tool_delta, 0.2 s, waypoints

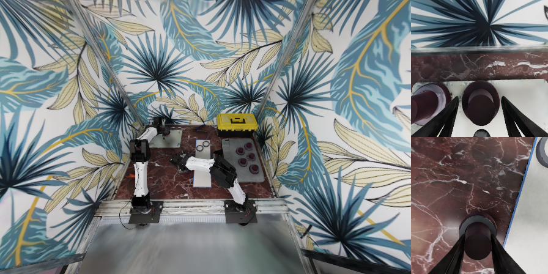R -135 850 367, -9 93 36, 96 -1 26, 41. L -372 835 735, 1 77 63, 100 0 -1, 69. Camera 888, 1 79 62, 100 -2 0

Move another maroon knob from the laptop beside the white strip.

R522506456502502501459 L490503507500500500496
